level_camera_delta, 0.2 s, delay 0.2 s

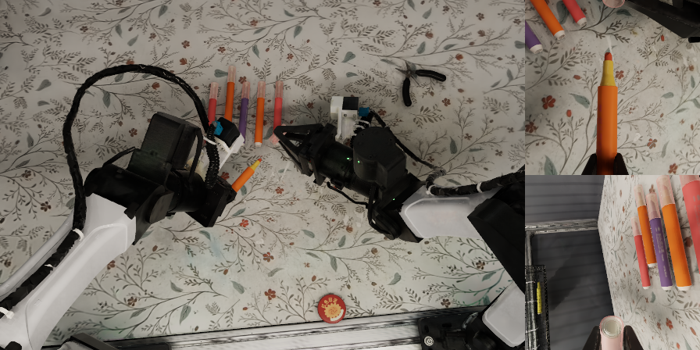R 30 745 299, -80 27 54, 20 96 -17, 14. L -63 746 200, 50 85 19, 75 -31 -59, 14. Camera 849, -1 96 30, 100 1 0

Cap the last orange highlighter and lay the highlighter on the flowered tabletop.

R499500497500500501486 L510490512505502495486
